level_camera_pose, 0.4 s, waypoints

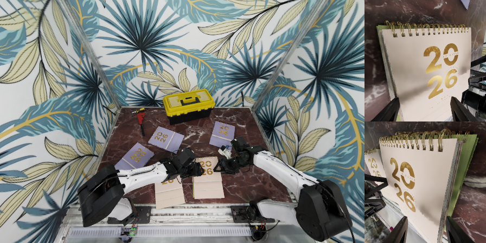R 209 716 226, -59 80 -9, 80 59 1, 51. L 92 722 222, 64 75 14, 76 -64 -5, 69. Camera 797, 1 78 62, 100 -1 0
R552679306441580491580559501051 L523681305564575514576436495069

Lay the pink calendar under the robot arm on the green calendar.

R550684309439580499580561498051 L525681307572568511569429484069
